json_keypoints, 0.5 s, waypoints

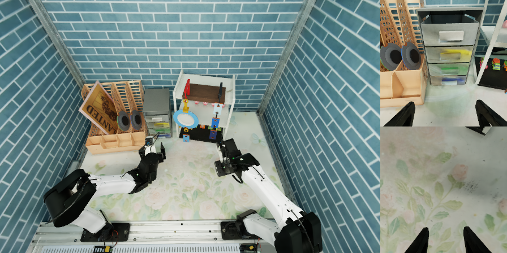R 243 -221 136, 40 10 -91, 25 -97 0, 45. L 358 114 157, 98 6 -21, 6 -100 0, 76. Camera -128 -60 894, 64 -1 -77, -1 -100 1
{"right": {"points": [194.8, -233.4, 245.4, 235.0, -189.8, 136.2, 251.1, -252.7, 136.3]}, "left": {"points": [240.7, 106.6, 182.9, 360.8, 66.1, 157.4, 354.8, 161.9, 157.5]}}

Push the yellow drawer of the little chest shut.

{"done": true}
